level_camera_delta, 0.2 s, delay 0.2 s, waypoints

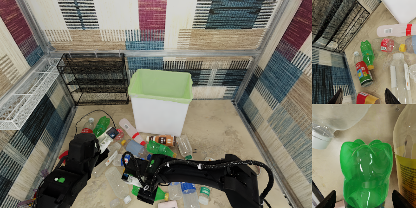R -23 749 222, -12 99 3, 26 0 97, 75. L -226 556 342, -11 51 85, 64 69 -33, 54. Camera 804, 1 71 70, 100 -1 0

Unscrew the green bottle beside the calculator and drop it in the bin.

R498512501501500501501 L500500501500500500499
